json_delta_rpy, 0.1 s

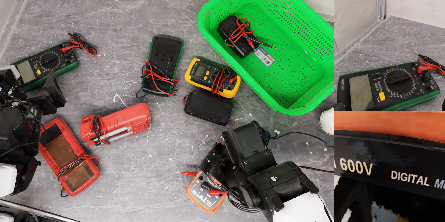R 237 -103 72, 9 23 -97, -38 -89 -25, 81. L 338 387 90, 89 37 -27, 40 -91 9, 88. Camera 153 3 750, 28 7 -96, 25 -97 0

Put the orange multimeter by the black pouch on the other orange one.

{"right": {"rotation": {"roll": 0.2, "pitch": -0.1, "yaw": 0.1}, "grip": 0.84}}
